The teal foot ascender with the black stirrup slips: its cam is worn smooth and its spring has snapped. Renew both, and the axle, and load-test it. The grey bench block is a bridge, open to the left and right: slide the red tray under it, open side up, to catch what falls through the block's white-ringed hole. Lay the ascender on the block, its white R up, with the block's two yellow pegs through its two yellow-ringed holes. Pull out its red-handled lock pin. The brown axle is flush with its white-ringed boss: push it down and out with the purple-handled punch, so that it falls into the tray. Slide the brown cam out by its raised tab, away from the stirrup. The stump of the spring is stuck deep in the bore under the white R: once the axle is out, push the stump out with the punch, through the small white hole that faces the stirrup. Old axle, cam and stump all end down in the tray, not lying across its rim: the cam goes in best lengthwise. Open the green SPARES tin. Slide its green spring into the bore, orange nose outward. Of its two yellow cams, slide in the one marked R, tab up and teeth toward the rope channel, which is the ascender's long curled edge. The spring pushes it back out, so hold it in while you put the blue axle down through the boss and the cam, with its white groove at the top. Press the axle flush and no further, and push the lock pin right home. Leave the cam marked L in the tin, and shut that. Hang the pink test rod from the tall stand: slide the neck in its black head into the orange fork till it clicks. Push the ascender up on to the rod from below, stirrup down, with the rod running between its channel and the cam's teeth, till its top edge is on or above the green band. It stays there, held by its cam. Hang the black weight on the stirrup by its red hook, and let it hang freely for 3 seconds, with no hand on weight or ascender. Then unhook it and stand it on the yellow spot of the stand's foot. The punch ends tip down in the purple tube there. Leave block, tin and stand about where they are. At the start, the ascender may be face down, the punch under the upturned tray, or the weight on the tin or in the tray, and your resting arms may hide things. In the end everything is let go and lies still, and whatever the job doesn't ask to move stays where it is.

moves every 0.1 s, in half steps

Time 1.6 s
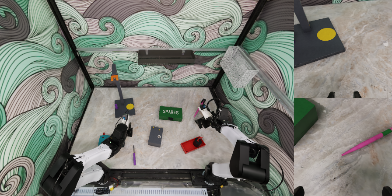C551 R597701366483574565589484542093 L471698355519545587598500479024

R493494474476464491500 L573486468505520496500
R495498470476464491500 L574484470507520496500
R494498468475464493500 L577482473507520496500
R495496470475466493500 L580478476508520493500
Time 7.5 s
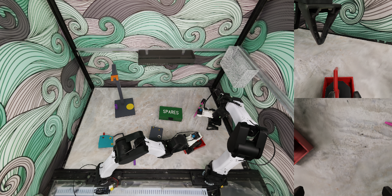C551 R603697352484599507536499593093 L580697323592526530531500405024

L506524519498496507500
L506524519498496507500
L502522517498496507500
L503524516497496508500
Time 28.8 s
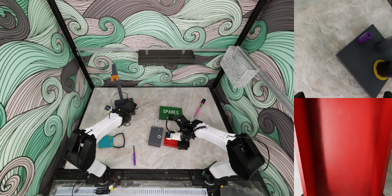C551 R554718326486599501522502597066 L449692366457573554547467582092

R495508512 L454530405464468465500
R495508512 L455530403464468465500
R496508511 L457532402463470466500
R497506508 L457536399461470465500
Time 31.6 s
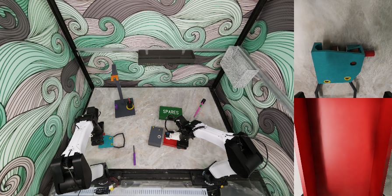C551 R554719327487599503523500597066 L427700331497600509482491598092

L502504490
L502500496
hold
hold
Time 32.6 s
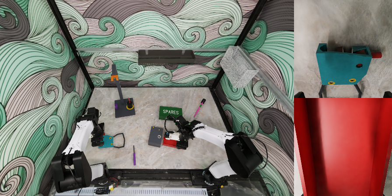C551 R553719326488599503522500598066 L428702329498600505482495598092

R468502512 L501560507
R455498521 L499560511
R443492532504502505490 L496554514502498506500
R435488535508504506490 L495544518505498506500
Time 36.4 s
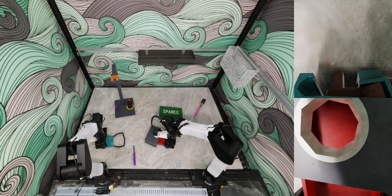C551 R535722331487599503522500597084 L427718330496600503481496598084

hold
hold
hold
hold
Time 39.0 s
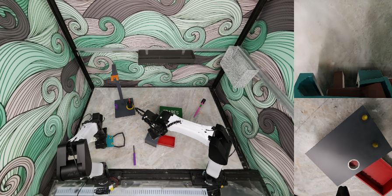C551 R513696332492599514591501541000 L427718330496600503481496598084

R459494520505562496500
R462496517505562496500
R462496517505562496500
R463498519505562496500
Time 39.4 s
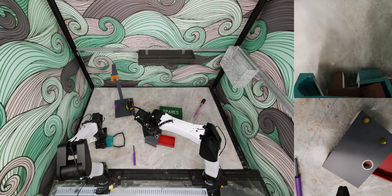C551 R505694333497599516599501515000 L427718330496600503481496598084

R465500518505562496500
R466502516506562495500
R466506516506560495500
R469508516506558495500
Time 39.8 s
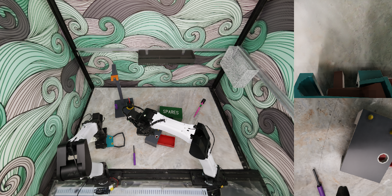C551 R498693334500599517599502487000 L427718330496600503481496598084

R483510514505544493500
R489514515505540493500
R491516514503534492500
R486516515505532493500
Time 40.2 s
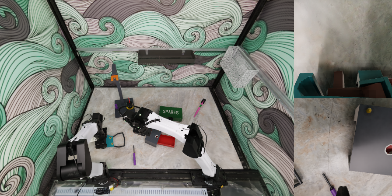C551 R495694334503599516595502468000 L427718330496600503481496598084

R485520513506528492500
R494518511506520492500
R502520514506514492500
R506522519506510492500
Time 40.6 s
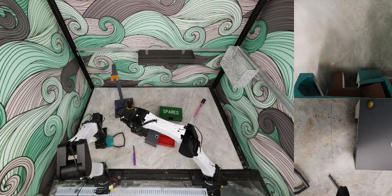C551 R493695334505599516591502459000 L427718330496600503481496598084

R506526522506508492500
R506526522505506493500
R504526520505504493500
R505526517505502490500
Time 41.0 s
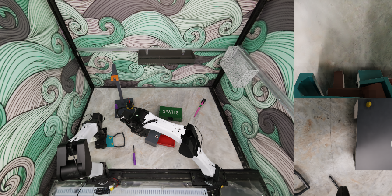C551 R493695334505599516591502458000 L427718330496600503481496598084

R505526517505502490500
R505524517505502490500
R505524517503502492500
R503518516505500493500
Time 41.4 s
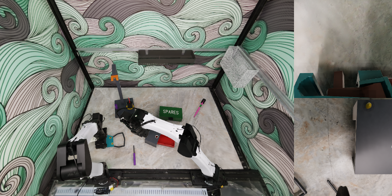C551 R493698335508598516591499458000 L427718330496600503481496598084

R501506513
R501496510
R498494507
R498496504
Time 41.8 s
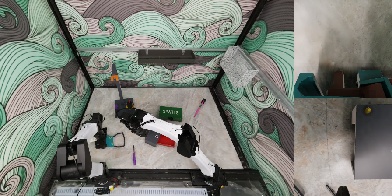C551 R494698336510598518590499457000 L427718330496600503481496598084

R497496503
R497496500
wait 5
R498512501
R501528504
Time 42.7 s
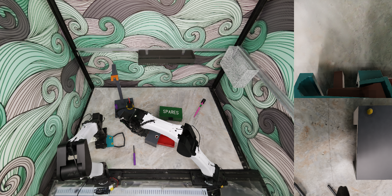C551 R493699337509598519590500457000 L427718330496600503481496598084

R504548507
R509562508
R507556508
R503550503
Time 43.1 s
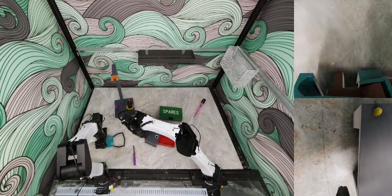C551 R495708337511598518590498457000 L427718330496600503481496598084

R503538497
R503528492
R508512488
R510496484502496506500
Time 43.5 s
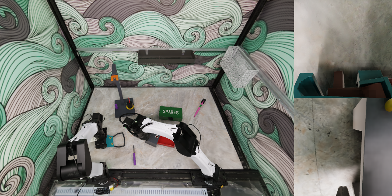C551 R496715337512598517590497457000 L427718330496600503481496598084

R514484483502496506500
R514478483502498506500
R515480481
R520486477
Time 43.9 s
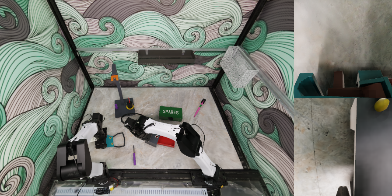C551 R497714337508598519590501457000 L427718330496600503481496598084

R520490477
R524492473
R530492471
R530494471496498495500
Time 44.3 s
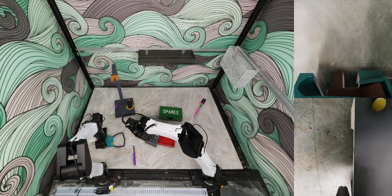C551 R497714336505598521590504457000 L427718330496600503481496598084

R533496468495498494500
R533496468495498491500
R532498470494498490500
R533498471494498490500
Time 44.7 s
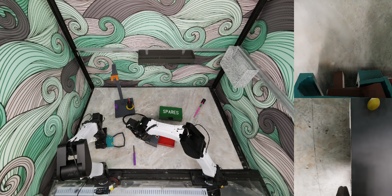C551 R497713336504598521590506458000 L427718330496600503481496598084

R532498472494500490500
R532498472494500490500
R532498472494500490500
R532498472494498490500
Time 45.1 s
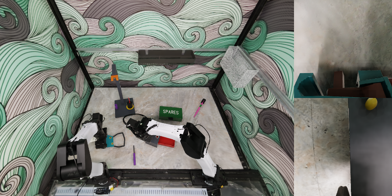C551 R498713335504598521591506458000 L427718330496600503481496598084

R529500475494498490500
R524500482494500490500
R519504489495500491500
R516504491495502494500
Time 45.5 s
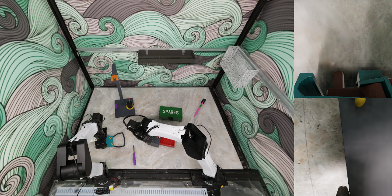C551 R500712333506598520591503459000 L427718330496600503481496598084

R513504494496502495500
R510504496
R507504499
R504504499
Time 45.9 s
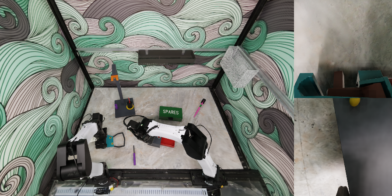C551 R501712332508598519591501459000 L427718330496600503481496598084

hold
hold
hold
hold
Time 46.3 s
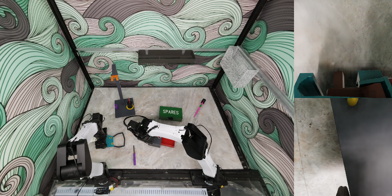C551 R501713331508598518591500458000 L427718330496600503481496598084

hold
R490488504 L500484500
R483476505 L500468500
R481442506 L500442500
R478416508 L501418502
R493412517505498514528 L508412506508508501490
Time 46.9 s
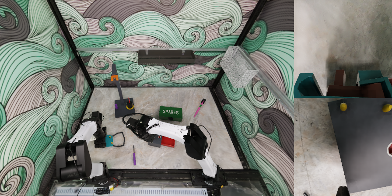C551 R503704331511598516591497458005 L427712330496600502481498598084

R508420522505498527528 L517418507511516501490
R516430521505496533518 L521436497508520501490
R515420529510496545500 L529448496511528501490
R505416533513492555500 L531454502517532501490
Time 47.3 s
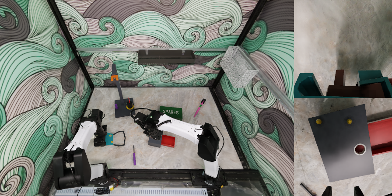C551 R513695330506599513589501455027 L430706330496600506489494599084

R498430531512490553500 L531458508520532501490
R493426535515490556500 L532464509520536501490
R492424539516490561500 L534470505518538503490
R489428539518488556500 L532474504517536501490
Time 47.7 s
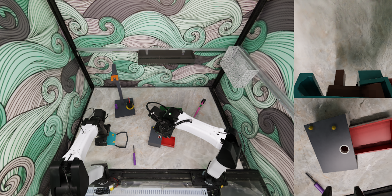C551 R523687330489599512587516453027 L435702330496599514505486599084

R492418542519488558500 L532472506518536503490
R492414542521486561500 L533470508521536503490
R492420542520486557500 L532472509521534503490
R496414541522486558500 L532470512521536503490
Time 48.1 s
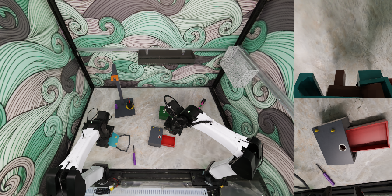C551 R531679331471595513582532452027 L440700329498598519521482596084

R497406542523484560500 L530468516524536503490
R496412541525484555500 L530468519524534503490
R502406541527484556500 L531466518527536503490
R506402537527482556500 L534466521528536505490
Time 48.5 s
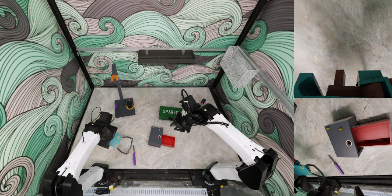C551 R538671333453587514573548450027 L444698329500597525537477590084

R505408536528482553500 L531466521528534505490
R512404535528482553500 L534464524530534503490
R516402531528482553500 L534462524532536504490
R515404529528482550500 L532464525530534503490
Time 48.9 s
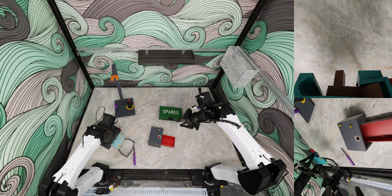C551 R546664335437576515560560448027 L449696328503595532552472581084

R519396531532482552500 L535462525532536504490
R521384530536480553500 L538458528532536504490
R518390530538480546500 L535460528534532502490
R506406532537480542500 L539454530537536502490
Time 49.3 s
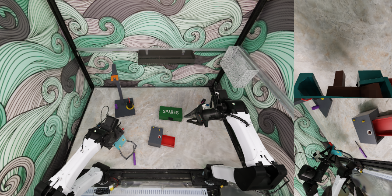C551 R554654336423562517547572449027 L453695328506592538565468569084

R495422531534482539500 L545452530538540504490
R479440531532484530500 L552448532541546504490
R472450535533486522500 L556446533544546504490
R475458535534488515500 L556444533546546505490
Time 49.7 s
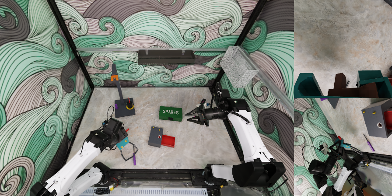C551 R553651336417554515541577450027 L459693328511589545580465550084

R479462537535490512500 L556440533548546503490
R486464539533494511500 L557436535549544502490
R488466537530494511500 L559434536551544503490
R488466535530494511500 L560432535552544502490
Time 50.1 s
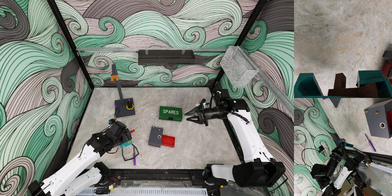C551 R552650336416552515540578451027 L466690328518584552590465525084

R486466533530492511500 L561430537554544501490
R488470532529494509500 L561426537555542499490
R494474529525496505500 L564422537555544499490
R497480527521498503500 L567418534557542498490
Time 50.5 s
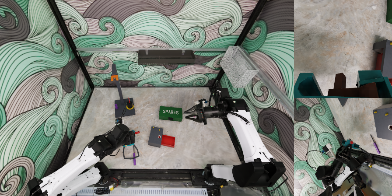C551 R551648338414548516538582457027 L472689329525578558595470499084

R500486521517498501500 L567416534558542497490
R500490516513498499500 L569414533560542495490
R499494508507500499500 L570410534559540494490
R501496504 L572404533560540493490
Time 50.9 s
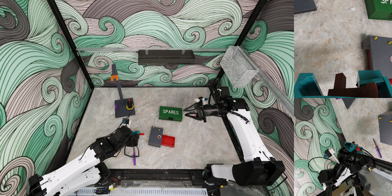C551 R550646341413546519537585463027 L479687330534570563594478475084

L574400533562540491490
L575400530563540490490
L576400529563540490490
L575398528565540489490
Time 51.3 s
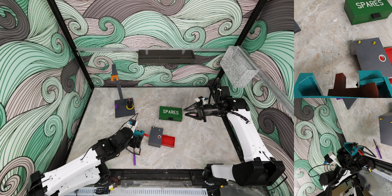C551 R550646341413546519537585464027 L486684331543562566588489453084

L576392526566538487490
L579388524568540486490
L582384521566540485490
L584380520568540483490
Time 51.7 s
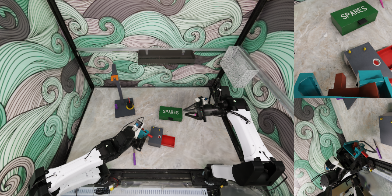C551 R550646341413546519537585464027 L493682332551554567578505437084

L583376515568540480490
L583372513569540479490
L583370510571540478490
L584366508572540476490
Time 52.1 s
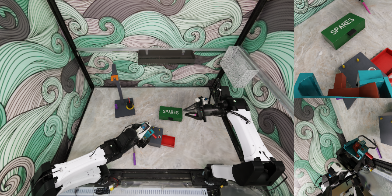C551 R550646341413546519537585463027 L501680333560544566564522427084

L568370507561530473490
L565366504562530470490
L566362503564530470490
L574362502570534471490
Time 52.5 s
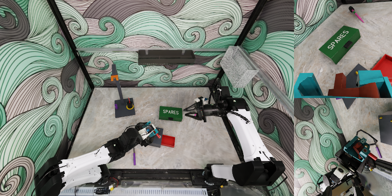C551 R550646341413546519537585463027 L508678335567536565554536424084

L561368500559528470490
L560360498562528467490
L546362497553522464490
L551360498560524466490
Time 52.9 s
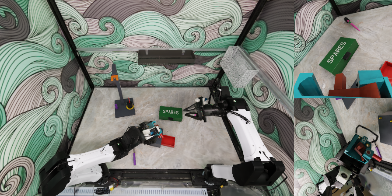C551 R550646341414547519537585463027 L513676335574529561545547424084

L556358497566526466490
L564354497572528466490
L549356495562524464490
L533354492552518462490
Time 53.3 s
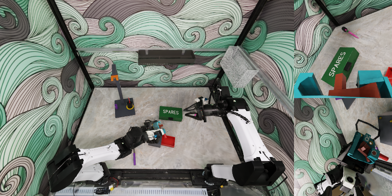C551 R550646341414547519538585463027 L519676336579522557536559428084

L522352492544512459490
L534350494552516460490
L546350495562522462490
L543356494558520463490
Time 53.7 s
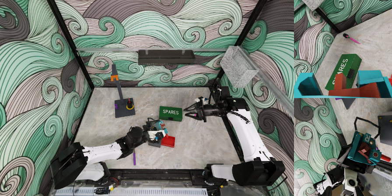C551 R550646341414547519538585463027 L523676336582518554531566431084

L530350492549516459490
L522338492544512456490
L517338493540510454490
L516346494537508457490
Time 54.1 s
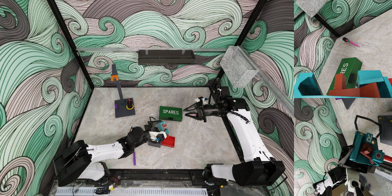C551 R550646341414547519538585463027 L524674335584514552529569434084

L513350494535508458490
L527350495547512459490
L532368494552514462490
L529396493547512469490
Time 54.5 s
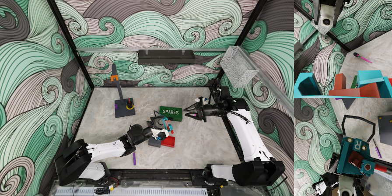C551 R550646341414547519538585463027 L529661335588498548533575443084

L524428495541510477490
L520442493537508481490
L519438494537506481490
L516436494535506480490
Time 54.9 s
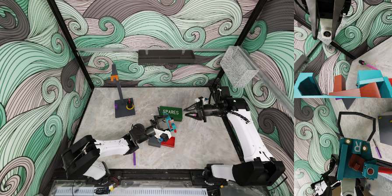C551 R550646341414547519538585463027 L533660336590492543531581451084

L512436495533506479490
L510440494530506479490
L510444494530504479490
L508448493525504480490
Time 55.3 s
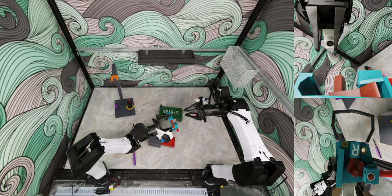C551 R550646341414547519538585463027 L536657335591486539531585458084

L503452495521502482490
L498452494517500483490
L496454495514500483490
L495458497512500484490
